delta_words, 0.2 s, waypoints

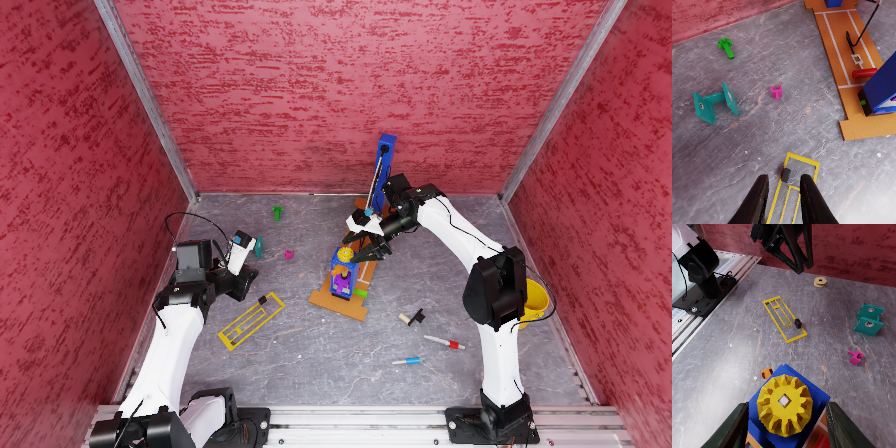R 47 684 482, -83 50 -25, -30 -1 95, 53. L -208 711 434, 36 66 66, 88 0 -48, 22. Camera 893, 1 77 64, 100 -1 0

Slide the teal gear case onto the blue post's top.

R right 12 up 9 away 3 tipaway 0 open 1 L right 0 tipaway 0 close 1
